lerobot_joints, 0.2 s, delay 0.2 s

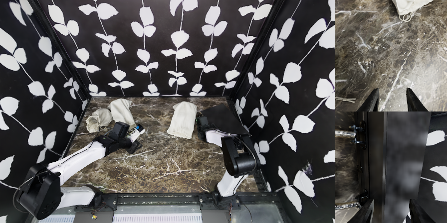R joints 12 98 48 -9 46 -33, 373 -356 71, 48 -64 -60, 27 -54 80, 49. L joints -29 75 45 -25 12 13, 273 117 108, 38 -45 -81, -72 -70 5, 40. Camera -120 -39 877, 63 -1 -77, -1 -100 1
{"right_j1.pos": 11.9, "right_j2.pos": 98.4, "right_j3.pos": 48.2, "right_j4.pos": -8.9, "right_j5.pos": 45.7, "right_j6.pos": -33.2, "right_grip.pos": 54, "left_j1.pos": -28.8, "left_j2.pos": 75.0, "left_j3.pos": 44.8, "left_j4.pos": -24.7, "left_j5.pos": 11.9, "left_j6.pos": 12.7, "left_grip.pos": 44}

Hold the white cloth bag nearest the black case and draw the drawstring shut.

{"right_j1.pos": 14.8, "right_j2.pos": 98.1, "right_j3.pos": 47.2, "right_j4.pos": -11.3, "right_j5.pos": 49.7, "right_j6.pos": -28.5, "right_grip.pos": 53, "left_j1.pos": -34.1, "left_j2.pos": 84.7, "left_j3.pos": 45.4, "left_j4.pos": -9.3, "left_j5.pos": 11.4, "left_j6.pos": 9.3, "left_grip.pos": 45}
